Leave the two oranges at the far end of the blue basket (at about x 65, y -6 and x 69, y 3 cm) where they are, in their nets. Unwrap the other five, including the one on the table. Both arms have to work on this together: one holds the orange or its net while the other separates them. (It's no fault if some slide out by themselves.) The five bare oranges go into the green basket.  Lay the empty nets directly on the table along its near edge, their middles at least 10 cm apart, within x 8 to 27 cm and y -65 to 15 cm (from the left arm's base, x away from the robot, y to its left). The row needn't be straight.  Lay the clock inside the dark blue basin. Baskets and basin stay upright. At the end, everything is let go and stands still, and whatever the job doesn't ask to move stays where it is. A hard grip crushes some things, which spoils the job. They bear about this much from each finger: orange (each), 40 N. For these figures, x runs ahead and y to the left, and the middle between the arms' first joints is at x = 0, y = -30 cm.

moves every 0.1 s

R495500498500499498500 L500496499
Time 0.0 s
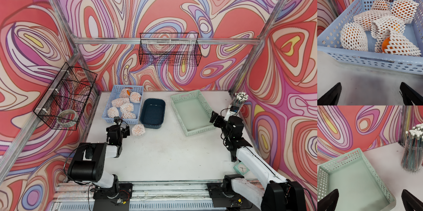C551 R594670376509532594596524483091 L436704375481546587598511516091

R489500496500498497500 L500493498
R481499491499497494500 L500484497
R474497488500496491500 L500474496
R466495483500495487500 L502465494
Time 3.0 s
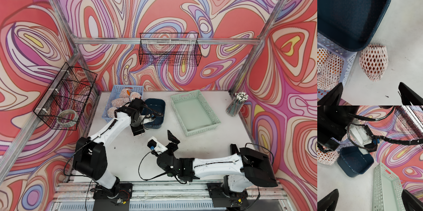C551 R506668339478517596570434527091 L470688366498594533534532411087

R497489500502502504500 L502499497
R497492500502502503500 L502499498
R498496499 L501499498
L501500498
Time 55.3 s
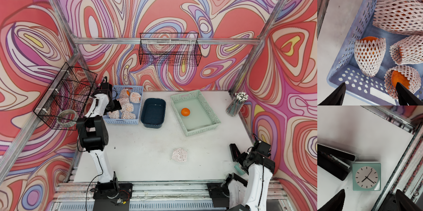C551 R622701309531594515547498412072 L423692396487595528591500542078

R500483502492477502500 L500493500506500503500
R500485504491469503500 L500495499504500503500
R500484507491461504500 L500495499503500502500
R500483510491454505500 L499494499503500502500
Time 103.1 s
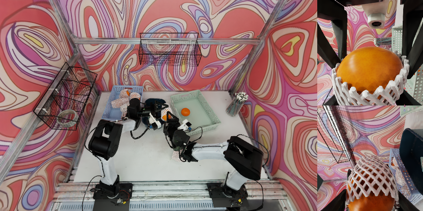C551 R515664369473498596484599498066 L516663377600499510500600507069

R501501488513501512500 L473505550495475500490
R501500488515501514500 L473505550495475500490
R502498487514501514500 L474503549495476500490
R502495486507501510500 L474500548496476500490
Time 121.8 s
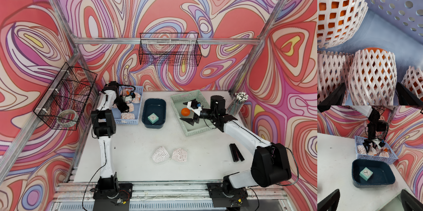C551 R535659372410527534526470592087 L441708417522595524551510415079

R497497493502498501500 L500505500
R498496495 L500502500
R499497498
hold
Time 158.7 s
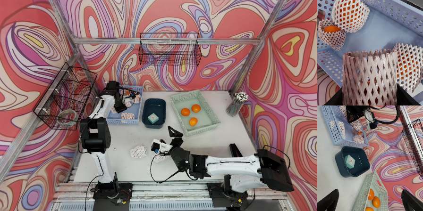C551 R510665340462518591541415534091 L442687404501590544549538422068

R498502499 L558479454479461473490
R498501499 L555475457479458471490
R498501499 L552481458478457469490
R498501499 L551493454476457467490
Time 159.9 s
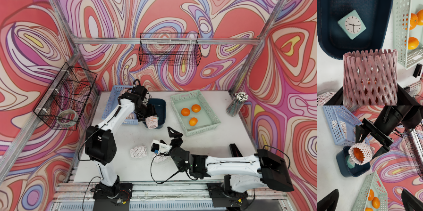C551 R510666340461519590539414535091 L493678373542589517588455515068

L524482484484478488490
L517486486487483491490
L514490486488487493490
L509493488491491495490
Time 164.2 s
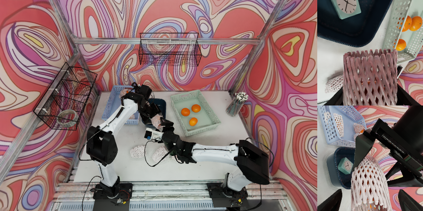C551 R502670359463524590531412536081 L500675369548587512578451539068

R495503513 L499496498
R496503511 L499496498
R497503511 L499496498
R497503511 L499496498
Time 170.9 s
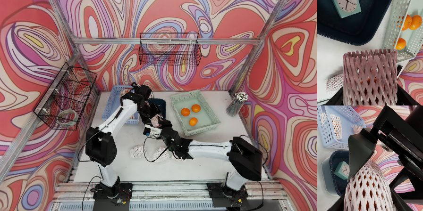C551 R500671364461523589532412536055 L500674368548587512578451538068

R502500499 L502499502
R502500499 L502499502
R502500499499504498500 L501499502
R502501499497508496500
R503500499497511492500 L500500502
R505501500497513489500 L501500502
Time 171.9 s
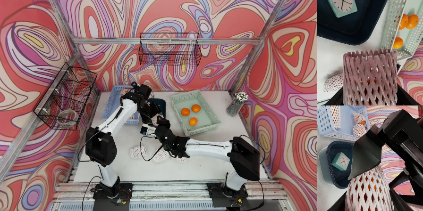C551 R500669364474528592522409534055 L501672369551585513577448537068

R505502492503497478500 L497504505
R504504489501498484500 L496507504
R504505487499500493500 L494508504499499503490
R504505486497502500500 L493509506499499504490
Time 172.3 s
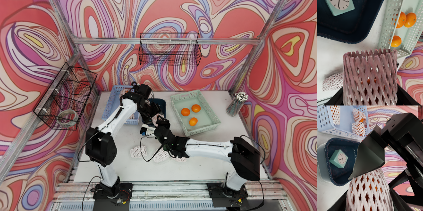C551 R501669363475528593519408533055 L502672368552585511577448537068

R506504486502506507500 L493509509499499504490
R507503487508510513500 L494508512500498503490
R509502488510511513500 L495508516502498503490
R509502490509511512500 L495509519503498502490
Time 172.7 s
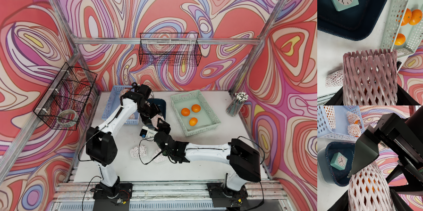C551 R501669360478521595530408527055 L501672367551586508578450538068

R508502492504508505500 L494508520503498502490
R509501492500505499500 L494507523504497502490
R510501491494499491500 L494507524504497502490
R510501490489495483500 L493507526505496502490
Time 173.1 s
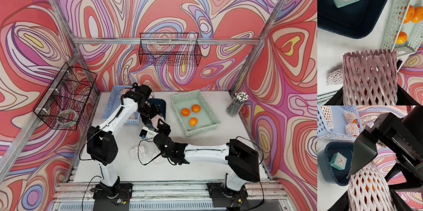C551 R501669359479521595531409527055 L501673366551586505578451538068

R510500488486490477500 L492506528506496502490
R509502488484487474500 L490508530507496503490
R508504486485487476500 L489511531507495504490
R508506485487488479500 L487514533507495505490
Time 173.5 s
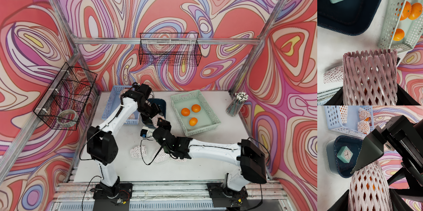C551 R502667358476537590513410541055 L502671365554584503577449538068

R508507484493493486500 L486515534507495506490
R508506484498498492500 L486514535508495506490
R508505484504504501500 L485514537509494506490
R508504484509509507500 L484514538510494506490
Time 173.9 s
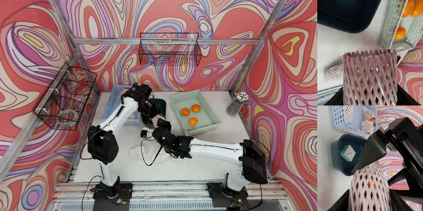C551 R502667356476538589512410542055 L503672364554584500578450538068

R509504484513513513500 L484513540510493506490
R510502486515516517500 L485512543511493506490
R510500489514515516500 L484511546512492505490
R509499491512514515500 L484510549514491505490
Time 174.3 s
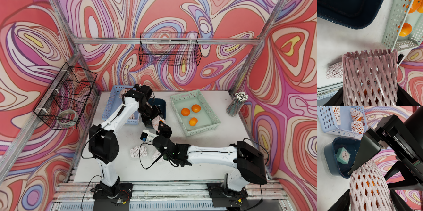C551 R503668354480524595527408529055 L503673362553585496579452538068

R509498492507509508500 L484508550515491504490
R509497493502506502500 L484507550515491504490
R509498492495500493500 L484507550514491504490
R508498492490495485500 L484507549514491504490
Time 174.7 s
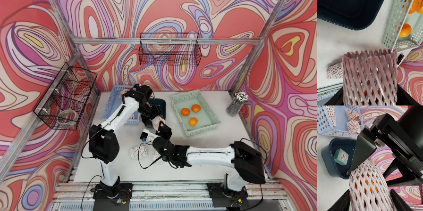C551 R503667354482523596530409528055 L502673364552585499579452538068

R509499492491495485500 L484507549514491504490
R507503493493496488500 L489507536510493503490
R506507494496498492500 L496509522506497503490
R503505495498498495500 L498510515503498502490
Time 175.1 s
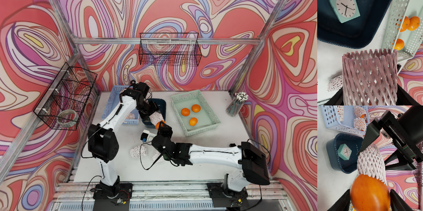C551 R504667352482530594521408534055 L498673372550586510578450538068

R503504496498499497500 L499509513502498502490
R503503497499499497500 L499509512
R503503497499499497500 L500509512
R503502497 L500509512
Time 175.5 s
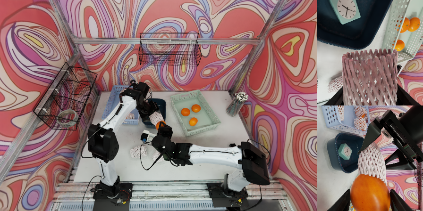C551 R504667352482531593520408534055 L498673372549586511579451537067

R502502497 L500509511
R502502497 L500509511
R502501497 L501509510
R501500497 L501509510
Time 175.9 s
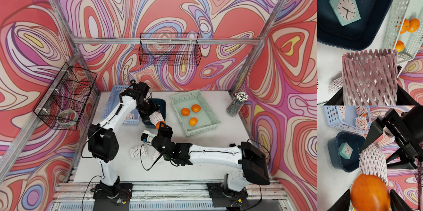C551 R505668352482531593519408534055 L498673373549587511579451537067

R501500498 L501509509
R501500498 L501509509
R501500498 L501509509
R501500497 L501509509
R501500497 L501509509
R501499498 L501508508
R501498499 L500506507
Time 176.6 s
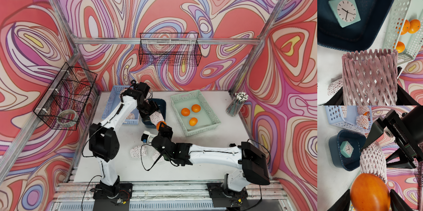C551 R505668352483532593517408535055 L498675374549587511579451537067

R500497499 L499503505
R500497499 L499501504
R499497499 L499501504
R500497499 L499501503
R499497499 L499501503
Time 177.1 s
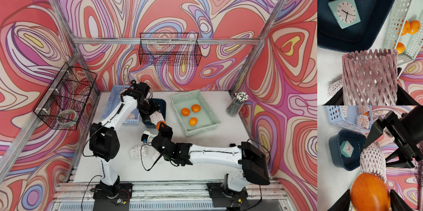C551 R505668352483532593517408535055 L498675375549587512578451538067

R499497499 L499501502
R499496499
R499497499
R501496495 L499502503
R502495491 L498502505
R510494488498501504500 L493504504500500502490
R517493484497503507500 L488506501499501504490
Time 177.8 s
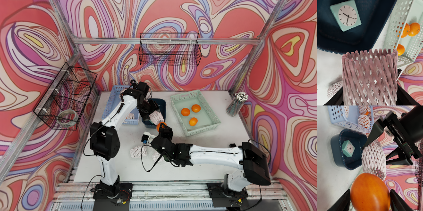C551 R506668350482534593517409537055 L497676376548587512578451539067

R528496490493508511500 L479509488498504510490
R535501498490512513500 L471512476496506515490
R545509511485520517500 L459516456493509523490
R552515520481525521500 L448519439491512528490
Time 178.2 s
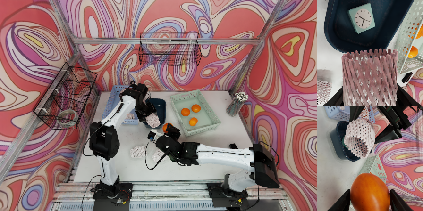C551 R516669351490541591533415542055 L490680372536593508586463537067

R556516526478530526500 L439516425490515533490
R555513525477533530500 L435512421490518535490
R552511522478535532500 L432512420490521537490
R550513520479537532500 L432515419488524538490
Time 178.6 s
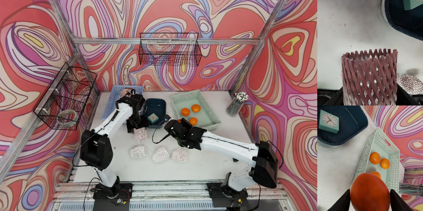C551 R535672362508559580568438539055 L472686352506600496597495525067

R548516518480538531500 L431515420486526538490
R546520517480539529500 L430513422485527538490
R543523516480540527500 L433511429487528536490
R541524515481540526500 L437509435488529534490
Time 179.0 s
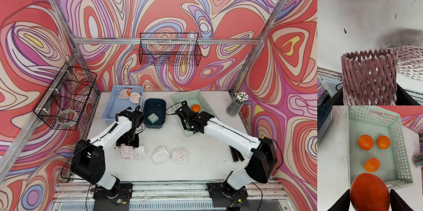C551 R551675371520575563593466511055 L455693330470595487595530499067

R539522514482541526500 L448509448489524528490
R538521513483542525500 L456509459489518524490
R536520513484543524500 L468515473491511517490
R535520512484544522500 L477520482494507511490
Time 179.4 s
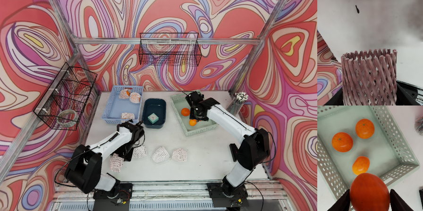C551 R566679379524588541595488470055 L444698318451586485587547482067

R532521509485544521500 L486525490497505506490
R529521507485545520500 L491528494498504504490
R524522503485542518500 L493524495498504504490
R519522501486539516500 L494518495499503504490
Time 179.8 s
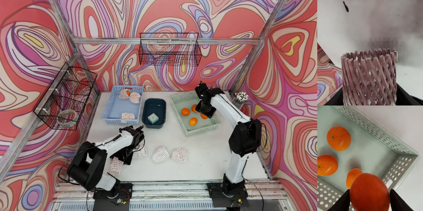C551 R577684386520595522573500432055 L443707318449585485585548480067

R515534501488526511500 L494509495499503503490
R513544503491515507500 L493504494498503503490
R508551505493506504500 L492500492497503504490
R503555507495502502500 L491499490497503505490
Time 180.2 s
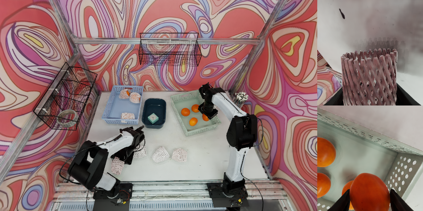C551 R582695388518598512559499420055 L444709319450586487586547481067

R500551508497500502500 L491499489496502505490
R498546508 L491498489496502505490
R499534507 L491498489496502505490
R500526505 L491498489496502505490
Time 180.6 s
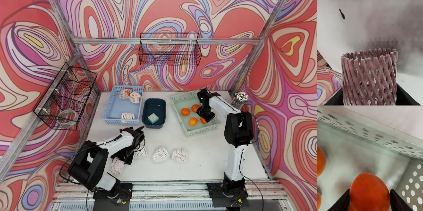C551 R582706391517598512559500419055 L444709319450586487586547481067

R500518502 L491498489496502505490
R500514497497499501500 L491498489496502505490
R500513495496499500500 L491498489496502505490
R500513493495499500500 L492498490496502504490
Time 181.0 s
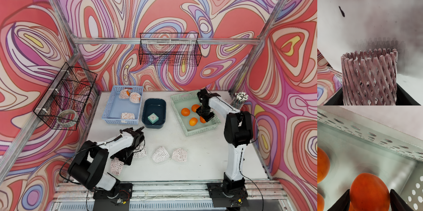C551 R582707393516598514559502419055 L443709318448585487585549479067

R501513492495499500500 L494497492496502503490
R501513492495499500500 L496497494497501502490
R501512492495499500500 L497497495498501502490
R501512492495499500500 L497497495
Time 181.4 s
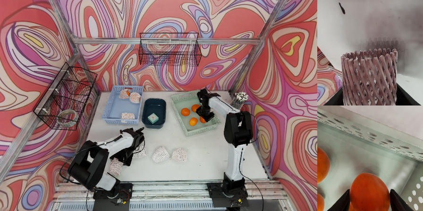C551 R582707393516598514559502419055 L442709317447584487584550479067

R501512492495499500500 L497497495
R501512492495499500500 L497497495
R501512492495499500500 L497497495
R501512492495499500500 L497498495
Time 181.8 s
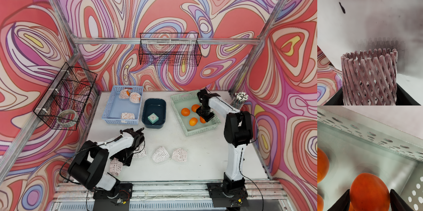C551 R582708392516598513559501419055 L442709317447583486584550478067

R501511493495499500500 L497498496
R500508495496499500500 L498498497
R500504496 L499499498
R500504496 L499499498
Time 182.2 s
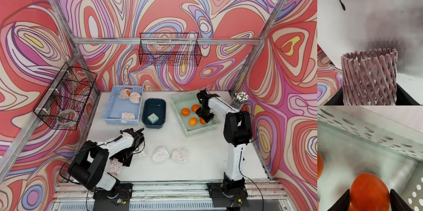C551 R582709392516598512559500419055 L441709316446583485583550477067

R500504497
R500504497
R500504497
R500504497
R500504497
R500504497
R500504498
R500504498
R500504498
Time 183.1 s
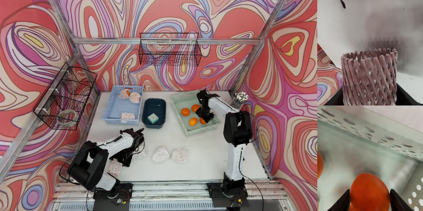C551 R582709392516598512559500419055 L441708316446583485583550477067

R500503498
R500503498
R500504498 L499500504
R500504498 L497500507
R500503498 L495500513
R500503498 L494501519
R500504498 L495501522
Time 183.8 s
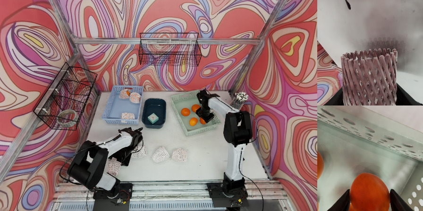C551 R582709392516598512559500419055 L439708317445582484583551477067

R500503498 L498502522
R500504498 L500502518
R500503498 L502503514
R500503498 L503503512
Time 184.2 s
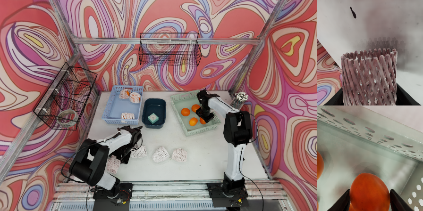C551 R582709392516598512559500419055 L438708320445582484583551476067

R500504498 L503503511
R500504498 L503503511
R500503498 L503502511
R500503498 L503502510
R500504498 L503502510
R500504498 L503502510
R500503498 L503502510
R500503498 L503502510
R500503498 L502503509
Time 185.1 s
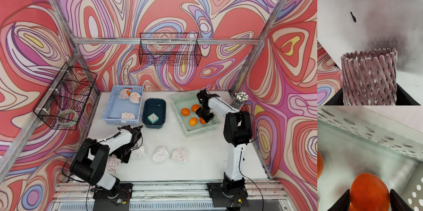C551 R582709392516598512559500419055 L439708321445582485583551476067

R500504498 L501502506
R500504498 L501501503
R500503498 L501501502
R500503498 L501500502
R500503498
R500503498
R500503498
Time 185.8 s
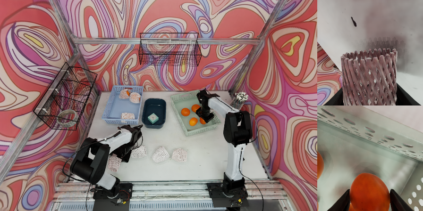C551 R582709392516598511559499420055 L439708322446583486583550477067

R500503498
R500503498
R500503498
R500503498
R500503498499500500516 L500501500500500500516
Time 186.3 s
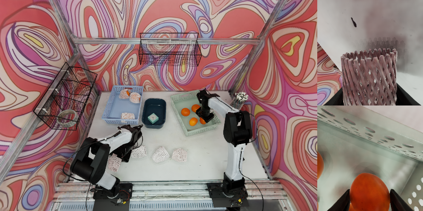C551 R582709392516598511559499420057 L439708322446583486583550477069

R500503498499500500516 L500501500500500500516
R500502498500500500511 L500501500500500500511
R500495499
R501492501
